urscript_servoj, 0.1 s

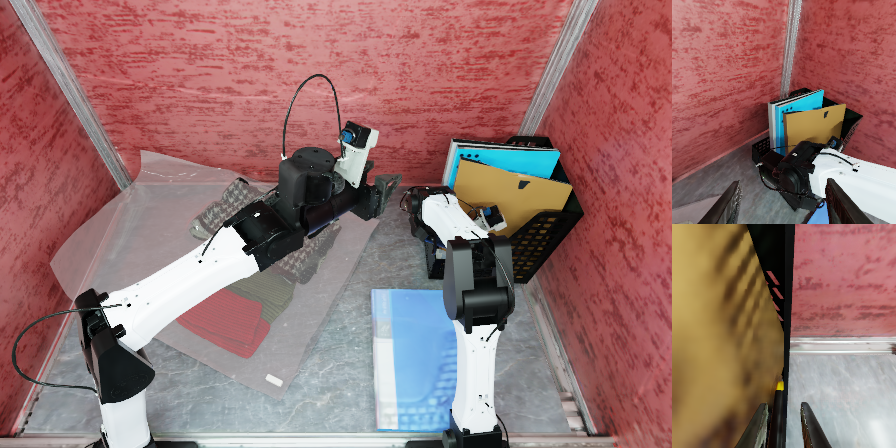R joints 5 126 102 -78 61 102, 404 -415 137, -2 -89 -46, -100 1 2, 20. L joints -51 109 113 -13 -5 -7, 373 -145 406, 68 -72 -15, -71 -69 12, 61. Camera -127 -60 872, 64 -1 -77, 0 -100 1
servoj([0.0908, 2.1975, 1.7885, -1.3551, 1.0651, 1.7753]) # right
rq_move(202) # right
servoj([-0.8895, 1.9044, 1.9746, -0.2233, -0.0825, -0.1304]) # left
rq_move(92) # left

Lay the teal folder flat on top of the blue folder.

servoj([0.0501, 2.2520, 1.8055, -1.3408, 1.0428, 1.8129]) # right
rq_move(207) # right
rq_move(94) # left
